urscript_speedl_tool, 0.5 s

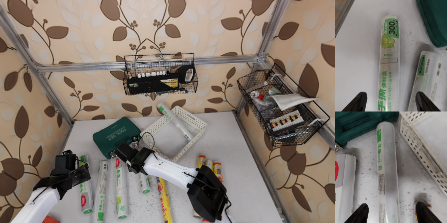R -149 750 405, -12 83 55, 97 -1 23, 65. L -422 750 337, -23 83 51, 91 0 41, 65. Camera 869, -2 72 70, 100 2 0

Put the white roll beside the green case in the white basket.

speedl(in_tool([-0.074, -0.016, 0.129, 0.04, -0.13, -0.09]), a=5) # right
rq_move(73) # right
speedl(in_tool([0.000, 0.000, 0.000, 0.00, 0.00, 0.00]), a=5) # left
rq_move(76) # left
